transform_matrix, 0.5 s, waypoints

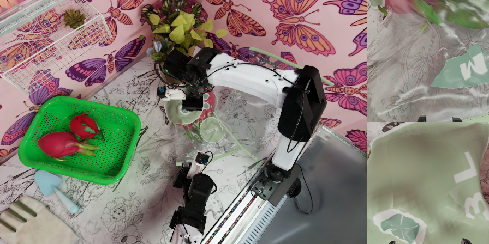R 381 -266 114, 13 -4 -99, 66 -74 12, 50. L 248 -109 30, 64 -52 -57, -76 -54 -36, 19. Camera 163 7 749, 27 -29 -92, -73 -69 1
right matrix: 0.742 0.658 0.129 0.381 0.667 -0.744 -0.040 -0.266 0.070 0.116 -0.991 0.114; gripper: 0.050
left matrix: 0.120 -0.762 0.637 0.248 -0.667 -0.537 -0.516 -0.109 0.735 -0.363 -0.573 0.030; gripper: 0.019

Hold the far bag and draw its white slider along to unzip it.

right matrix: 0.751 0.660 0.019 0.362 0.661 -0.750 -0.034 -0.263 -0.009 0.038 -0.999 0.087
left matrix: 0.061 -0.823 0.564 0.205 -0.659 -0.458 -0.596 -0.148 0.749 -0.336 -0.571 0.032; gripper: 0.015
